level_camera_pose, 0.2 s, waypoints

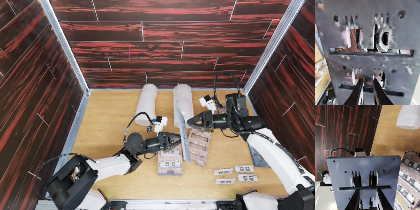R 137 588 381, -94 32 14, 34 91 24, 23. L 94 613 323, 97 -18 15, -14 -96 -24, 13. Camera 890, 0 78 63, 100 1 0
R534647345406532514534591524023 L523653331597482515486404476013

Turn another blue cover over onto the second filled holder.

L524654331597483515486404477000
